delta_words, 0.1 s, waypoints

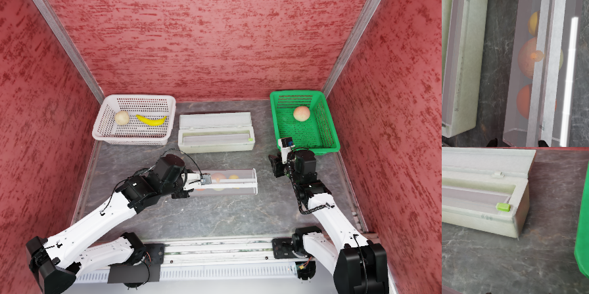R 217 800 443, -34 51 79, 94 9 34, 32. L -96 748 326, 45 75 49, 14 48 -87, 24. Camera 948, 0 85 52, 100 0 0

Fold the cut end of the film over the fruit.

R right 0 tipaway 0 open 1 L right 3 near 21 tipnear 5 cw 6
